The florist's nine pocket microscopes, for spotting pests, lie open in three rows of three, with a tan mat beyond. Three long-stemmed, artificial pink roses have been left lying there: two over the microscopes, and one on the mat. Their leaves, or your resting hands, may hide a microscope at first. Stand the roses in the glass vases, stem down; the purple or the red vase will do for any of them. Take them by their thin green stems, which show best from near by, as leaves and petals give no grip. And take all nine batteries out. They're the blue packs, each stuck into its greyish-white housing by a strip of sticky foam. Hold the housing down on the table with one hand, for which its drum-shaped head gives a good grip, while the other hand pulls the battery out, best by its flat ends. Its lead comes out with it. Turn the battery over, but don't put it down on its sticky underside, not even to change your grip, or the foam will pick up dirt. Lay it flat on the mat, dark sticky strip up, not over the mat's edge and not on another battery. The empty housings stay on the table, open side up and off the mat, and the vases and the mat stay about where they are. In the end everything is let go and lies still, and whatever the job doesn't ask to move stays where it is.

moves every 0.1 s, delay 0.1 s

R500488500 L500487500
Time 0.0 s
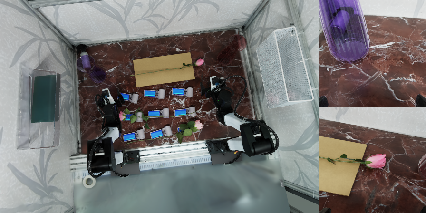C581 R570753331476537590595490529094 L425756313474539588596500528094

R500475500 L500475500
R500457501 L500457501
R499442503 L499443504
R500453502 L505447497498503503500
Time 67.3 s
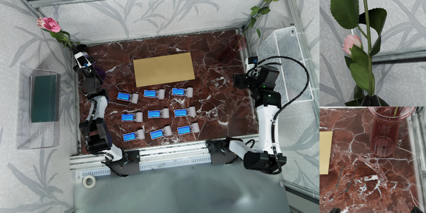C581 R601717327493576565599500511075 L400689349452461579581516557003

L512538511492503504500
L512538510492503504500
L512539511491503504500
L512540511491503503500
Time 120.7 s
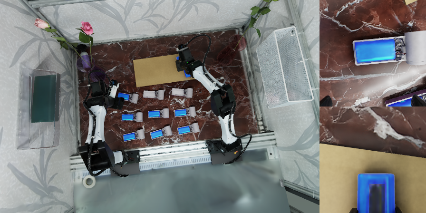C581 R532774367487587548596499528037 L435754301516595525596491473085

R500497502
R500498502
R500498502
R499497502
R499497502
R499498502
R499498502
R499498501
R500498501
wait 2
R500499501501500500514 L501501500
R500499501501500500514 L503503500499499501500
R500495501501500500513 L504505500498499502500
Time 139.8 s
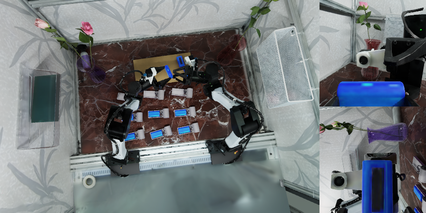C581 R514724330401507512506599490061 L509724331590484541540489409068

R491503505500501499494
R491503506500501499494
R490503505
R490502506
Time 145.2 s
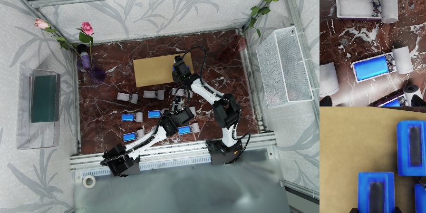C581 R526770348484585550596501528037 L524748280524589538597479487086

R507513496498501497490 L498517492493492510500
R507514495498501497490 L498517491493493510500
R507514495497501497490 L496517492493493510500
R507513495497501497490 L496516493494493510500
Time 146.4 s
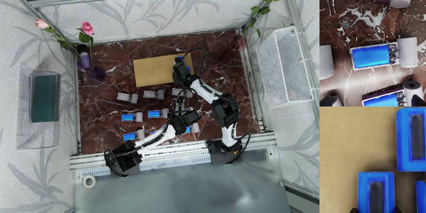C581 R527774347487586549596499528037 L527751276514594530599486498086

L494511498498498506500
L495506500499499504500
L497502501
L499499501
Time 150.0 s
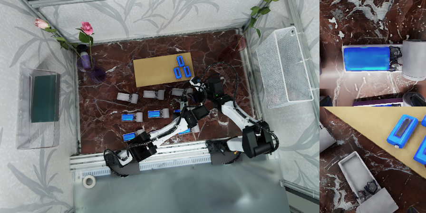C581 R545759316440571537563513577067 L532759277501598520600498508086

R505486461512468516506 L496510496496498503500
R506487459512468516500 L496510496496499503500
R506492456510468516505 L497509496496499502500
R505495453509468515500 L498506497
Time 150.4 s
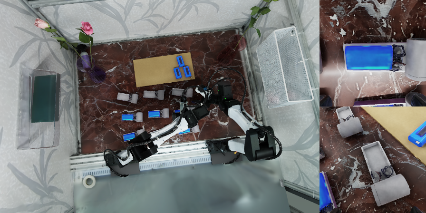C581 R550758307425561526541511591074 L531760276499598518600500509086

R502500454508469515500 L499502499
R499504457506472515500
R498506461504476514500
R497503468504481513500
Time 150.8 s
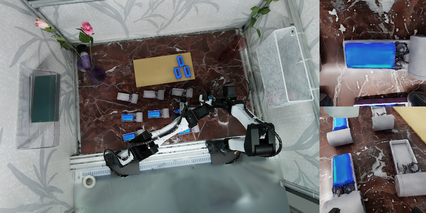C581 R552760297416553510516506599076 L531761275498599516600500509086

R496499475503485512500
R496498480502488512500
R496497484501490511500
R497496487501492510500
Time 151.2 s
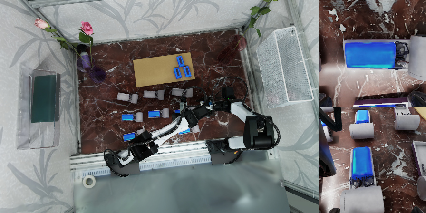C581 R552764290413549500501502600076 L531761275498599516600500509086

R496494490501493510500
R497494491500494510500
R497493492499495510500
R497492494498497509500
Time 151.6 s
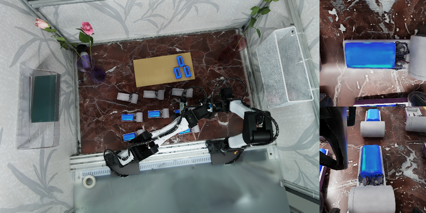C581 R552766287412547494493499600076 L531761275498599516600500509086

R497489496498499508500
R497489498497500508500
R497489498496500507500
R497489498496501507500
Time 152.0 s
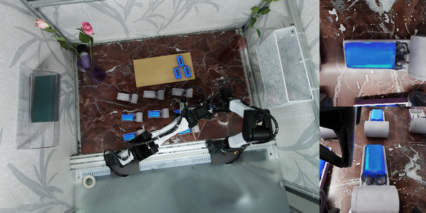C581 R552766287411546493491498600076 L531761275498599516600500509086

R498490498496501506500
R498493498497501505500
R499496498498500503500
R499498499
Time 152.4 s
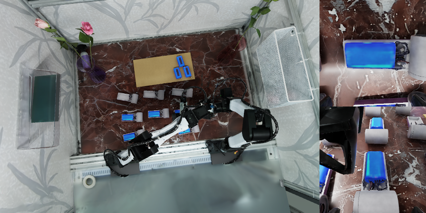C581 R551764286409541492491500600076 L531761275498599516600500509086

hold
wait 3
R498505501 L498506511
R495508502 L496511520
R494509502 L496513523
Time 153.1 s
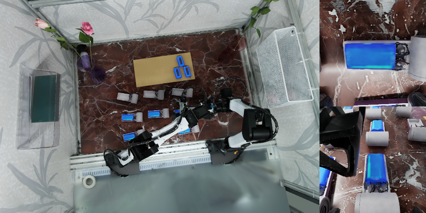C581 R551764286409540492491501600076 L531762276498599516600500510086

R493511501 L497514521
R492512499 L501512516
R492512497 L503510512
R494509498 L503506508
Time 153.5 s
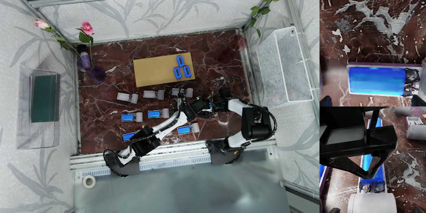C581 R550766287409540492492500600076 L529767282497599515599502511086

R494507498 L503507505
R495507498 L503507503
R494507497 L502510502
R495507496 L500512500
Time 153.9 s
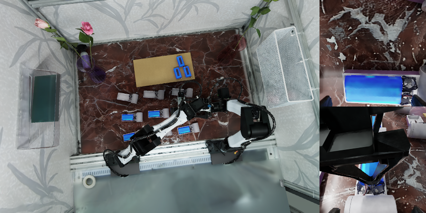C581 R549768288409540493492499600076 L530768284498599516599500510086

R494507496 L499514499
R494508496 L497515498
R495506497 L497513498
R497505497 L497511498
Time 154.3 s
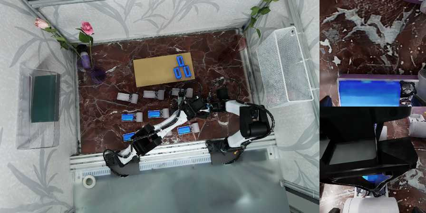C581 R547769287409540493492500600076 L530770285499599517599499510086

R498503497 L497508498
R498503496 L496507498
R498503496 L496506497
R498503496 L496506497
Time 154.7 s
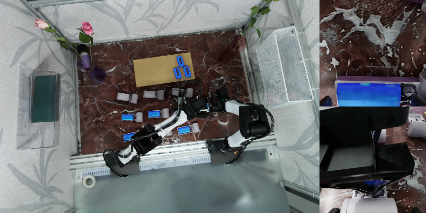C581 R547769288409540493492500600076 L531771285499599517599499510086

R499502496 L496505498
R499502498 L498503499
L498503499
L498502499
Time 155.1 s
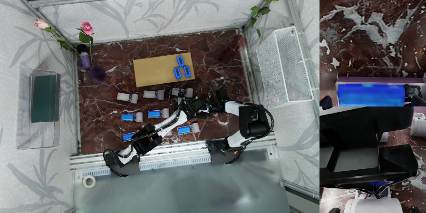C581 R547770287409540492492500600076 L530771284499599516600500509086

L498502499
L498502498
R500500499500499500460 L498503498500499501469
R500500499500499500460 L498502499500499501469
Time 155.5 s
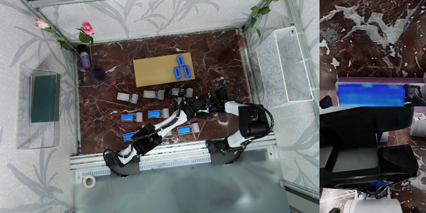C581 R547770287409540492492500600067 L530771285499599517600499509079

R500500500500499500460 L496502497500499502483
R500499500501499500460 L498502497500500501488
R500499500501499500460 L498502497500500501488
R500499500500499500460 L498502497499500501488
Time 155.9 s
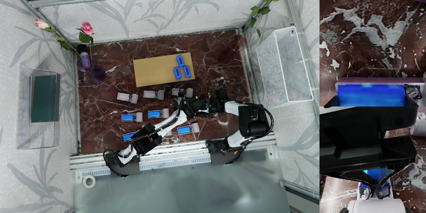C581 R547770287409540492492501600056 L530771285499599517600499509068

L498495497
L498488497
L496479497
L495471497
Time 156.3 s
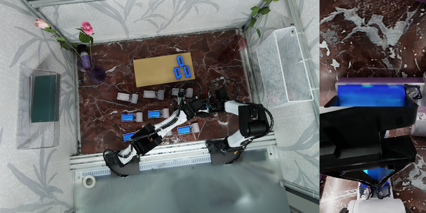C581 R547770287409540491491501600056 L530771285499599517599499510068

L489457499501501501490
R501500503 L483445501503502500490
R501502503502501498490 L484447502503502500490
R502505504502501497490 L478442510509506496490
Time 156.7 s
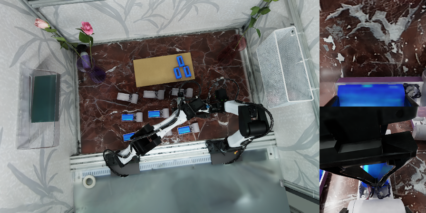C581 R546769286408537490490502600056 L529768284499599515599499510068

R503505503502501496490 L473443519514509493490
R502502502 L481454519514507493490
R501500501500501500519 L489459526518509490490
R500499501500501500519 L496464530520511488490
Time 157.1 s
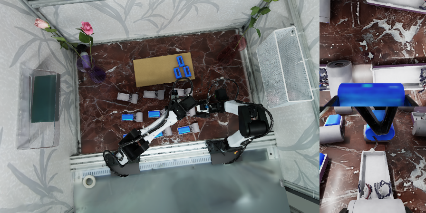C581 R546770286409540491490501600056 L519757286502598520600497505068

R508487502500501500518 L494465532522512486490
R516474502 L493459537524512484490
R515461508494502502500 L498453541527513482490
R510455513488503503500 L501451541528514481490
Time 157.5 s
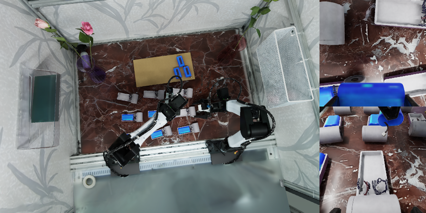C581 R549767288409541493492499600074 L512756291511595531599490495068

R497461512480504504500 L503451541527515481490
R489466512473506506500 L503451540527516480490
R483468515470508507500 L504449540528516480490
R479468519469509509500 L504447539529516480490
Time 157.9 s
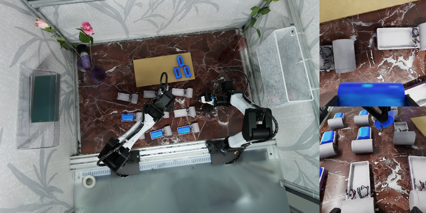C581 R550757296408540493497510599074 L506752300526586543596480482068

R477469522468509509500 L505444539530517480490
R478471524467510509500 L505441539531517480490
R478471527468510509500 L504439539531517480490
R478471529469510510500 L504437538532517480490
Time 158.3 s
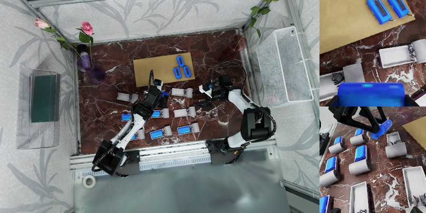C581 R544749303406534492505536593074 L501749308540575552591473469068

R477470530470509510500 L504435537533518480490
R477470531471509510500 L503434535533518480490
R477469532471508510500 L505435532534518481490
R477469532472508510500 L508438529534518482490
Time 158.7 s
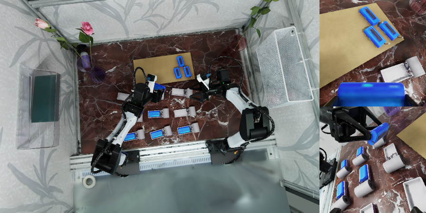C581 R539743310404526494512561578074 L496742317556558559583467455068

R477468533473507509500 L512445525533519483490
R477468532474507509500 L514450522532519483490
R478469528475507509500 L516451519532518483490
R479471524476507509500 L518450516533518484490
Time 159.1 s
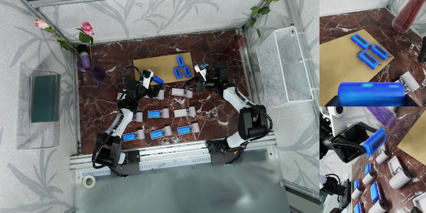C581 R533737319402519498515581557074 L496738325570539560572465439068

R481473520476507508500 L521449513534517484490
R482477518476508507500 L521448511534517483490
R483481515476509507500 L523449508534516483490
R483483513477509506500 L523448507534516483490
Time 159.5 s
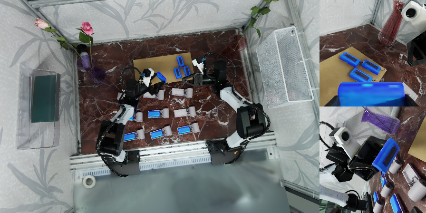C581 R527730324401512501512593534074 L500737329581520556559469425068

R488489509484507505500 L518445505530512486490
R490492508486506504500 L518443503529511487490
R492495506487506504500 L518444500528510488490
R492496505488506503500 L518450501526509489490
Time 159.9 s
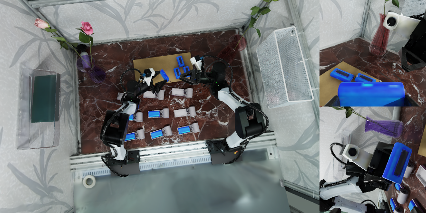C581 R524726326401509505510598515074 L504735331586503550549474417068

R492497504490505503500 L518458499523508490490
R494497504494504502500 L515461496520507492490
R493496503493504503500 L512461496518506493490
R492495502491505503500 L508461496516504495490
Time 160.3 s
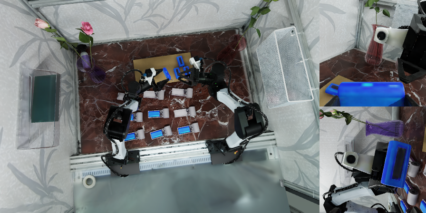C581 R523725327401508508508600503074 L507733332588494546544480413068

R490494501489506503500 L507463498514503495490
R492493502492505503500 L507466498513503496490
R495492502497504503500 L507466498513503496490
R498490503501503503500 L506471497511503497490
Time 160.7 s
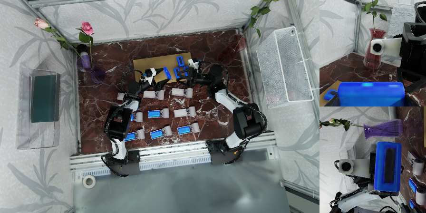C581 R520726326401508511507599488074 L508730332589490544542483411068

R498491502503502502500 L503479497508502497490
R498492501504501502500 L501488497504501498490
R498492501505501502500 L500492499
R498492500505501501500 L500495500
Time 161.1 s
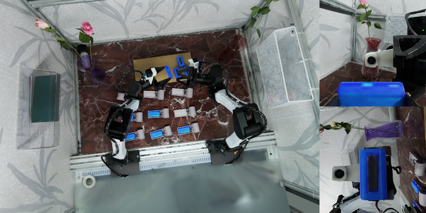C581 R520725327401508512506599487074 L509725331590485541540489409068

R499495500503500501500 L500497500
R500497499 L500497501
R500497499 L499498501
L499498501
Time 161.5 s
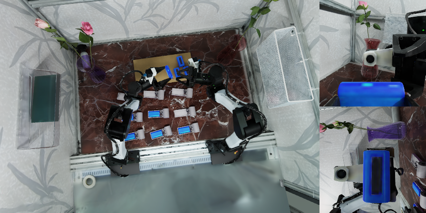C581 R520724327401506513505599490074 L509724331590484541539489409068

L499498500
hold
hold
hold
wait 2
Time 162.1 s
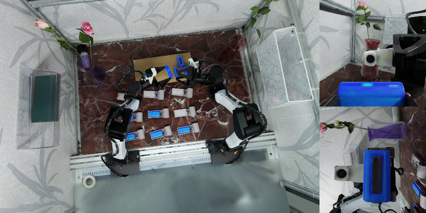C581 R520724327401506513505599490074 L509724331590484541539489409068

hold
hold
L500502501
L500502501
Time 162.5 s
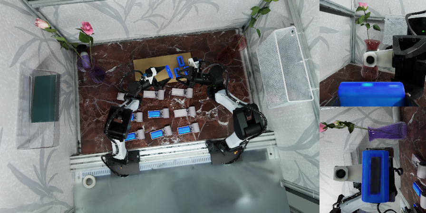C581 R520724327401506513505599490074 L509724331590484540539490409068

hold
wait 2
R492501506500500499491
R486502510500500499491
R484501511500500498495
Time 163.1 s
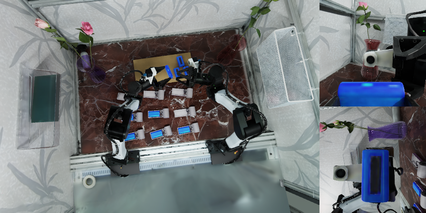C581 R520724327401506513505599490071 L509724331590484541539489409068

R483503513500501499494
R485509513499502498494
R486513512498502498500
R490512511
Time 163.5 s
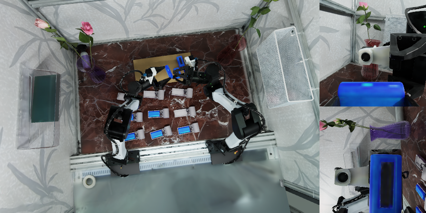C581 R514722328401506512505599491061 L509724331590484541540489409068

R491510511499501499494
R491509511500501499494
R489509511
R488508509
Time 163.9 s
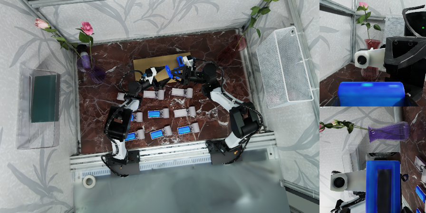C581 R512723329401507512506599491055 L509724331590484541540489409068

R490508509
R493508509
R496509509
R497509509
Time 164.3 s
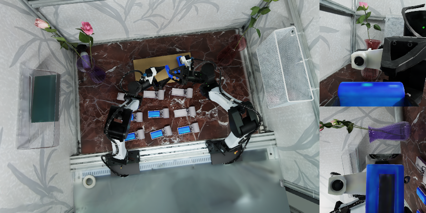C581 R510722329401507512506599491055 L509724331590484541540489409068

R497509508
R498508507499501499460
R499504504499501499460
R499500502500500500465
